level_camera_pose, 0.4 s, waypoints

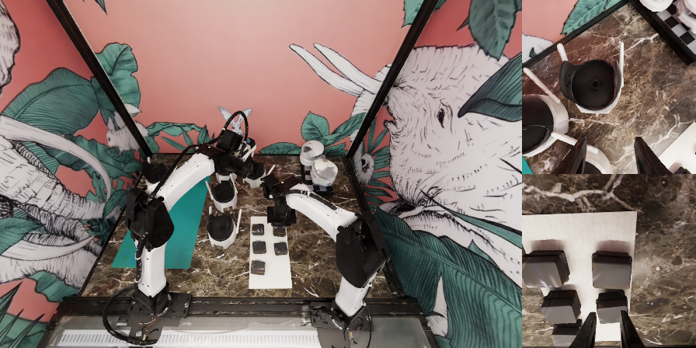R 79 702 322, 0 100 -1, 100 0 -2, 23. L -57 612 535, 38 80 47, 78 -1 -62, 46. Camera 795, 1 77 64, 100 -1 0
R520675330500600499600500498023 L486653384538580547578499438046

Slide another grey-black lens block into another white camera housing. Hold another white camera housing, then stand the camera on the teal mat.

R520675330500600499600500498024 L493655387539578549578499438046
